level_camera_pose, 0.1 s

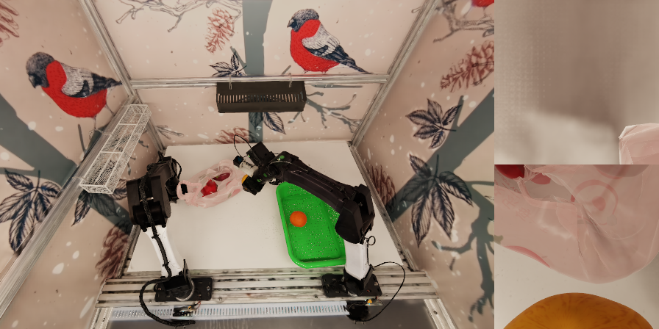R 2 696 464, -40 87 29, 52 -4 85, 68. L -336 856 476, -2 100 -1, 95 2 32, 39. Camera 880, -1 78 63, 100 2 0
R501674366460587529552496585068 L416714369498600499595502532039

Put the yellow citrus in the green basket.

R512672360463590524545495589027 L417713369501600499595500532047
